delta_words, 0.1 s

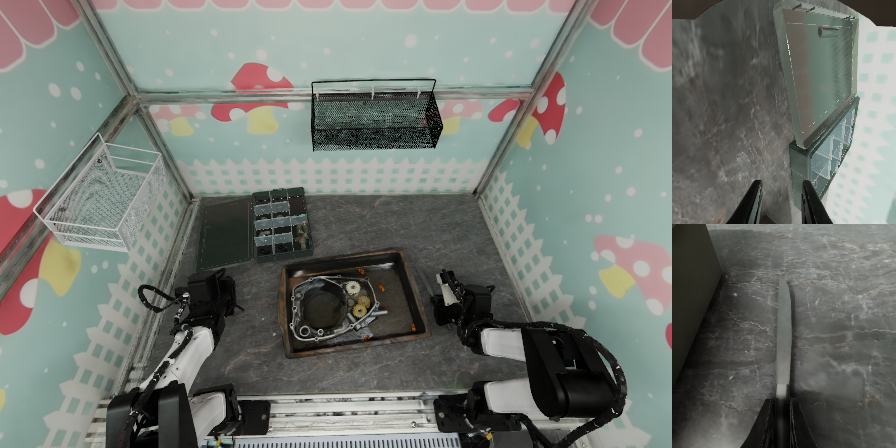R 321 871 394, -24 66 71, 96 4 29, 10. L -299 798 402, -8 64 77, 0 -77 64, 25. Camera 886, 1 79 62, 100 -1 0

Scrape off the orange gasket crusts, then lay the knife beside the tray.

R right 3 away 2 tipaway 2 cw 1 tipright 1 close 10 L left 2 up 11 away 11 tipaway 5 open 1
